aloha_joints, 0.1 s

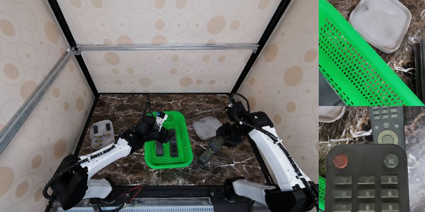R joints 11 68 75 -84 -3 69, 207 -258 224, 20 9 -98, -83 -52 -22, 47. L joints -42 76 48 -4 15 -19, 267 6 200, 44 -74 -51, -64 -65 40, 66. Camera -129 65 881, 65 -1 -76, -1 -100 1
[-0.730, 1.319, 0.832, -0.073, 0.263, -0.324, 0.70, 0.187, 1.189, 1.305, -1.466, -0.050, 1.207, 0.51]

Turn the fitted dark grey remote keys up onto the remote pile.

[-0.775, 1.423, 0.944, -0.261, 0.147, -0.465, 0.70, 0.194, 1.110, 1.179, -1.413, 0.174, 1.147, 0.02]
